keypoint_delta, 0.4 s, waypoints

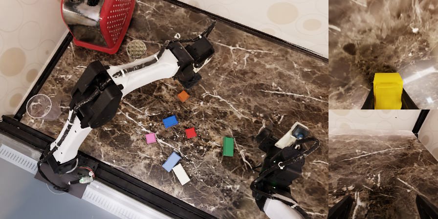R 393 701 101, 55 42 73, 82 -10 -56, 95. L 84 754 315, 19 97 16, 64 0 -77, 31. Camera 771, -1 97 25, 100 1 0

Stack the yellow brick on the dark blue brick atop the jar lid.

R500500500 L500497500482500525521500477
